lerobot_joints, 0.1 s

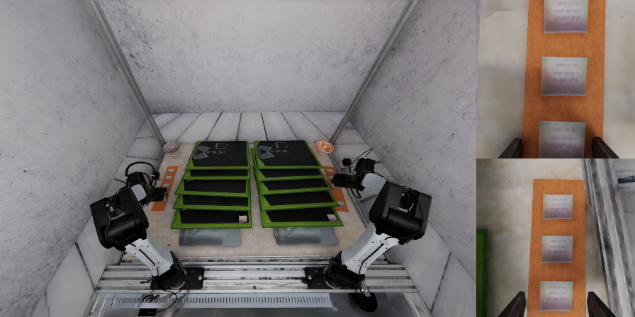R joints -27 110 71 -21 -12 -17, 424 -487 51, 53 -5 -85, -12 -99 -1, 56. L joints 31 107 60 -18 13 26, 366 487 16, 46 2 -89, 4 -100 0, 56. Camera -59 61 801, 66 0 -75, 0 -100 -1
{"right_j1.pos": -27.0, "right_j2.pos": 110.2, "right_j3.pos": 70.6, "right_j4.pos": -20.6, "right_j5.pos": -11.8, "right_j6.pos": -17.0, "right_grip.pos": 58, "left_j1.pos": 31.3, "left_j2.pos": 106.9, "left_j3.pos": 59.5, "left_j4.pos": -17.9, "left_j5.pos": 13.1, "left_j6.pos": 26.4, "left_grip.pos": 58}

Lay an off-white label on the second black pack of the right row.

{"right_j1.pos": -26.9, "right_j2.pos": 111.6, "right_j3.pos": 69.6, "right_j4.pos": -19.1, "right_j5.pos": -10.7, "right_j6.pos": -16.6, "right_grip.pos": 59, "left_j1.pos": 31.7, "left_j2.pos": 109.2, "left_j3.pos": 57.8, "left_j4.pos": -18.3, "left_j5.pos": 14.3, "left_j6.pos": 27.6, "left_grip.pos": 59}
